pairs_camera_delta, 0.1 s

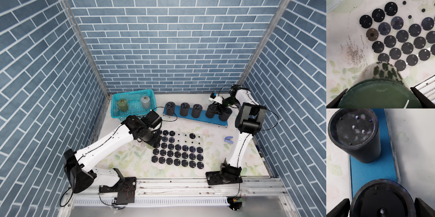R 371 -1 984, -56 34 75, 37 -71 60, 84. L -65 169 741, 16 40 90, 85 41 -33, 78. Camera 883, -1 -63 -78

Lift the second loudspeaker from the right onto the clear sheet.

R: grip=-27 | L: rotation rx=+0.1 ry=+0.0 rz=+0.0 grip=-11
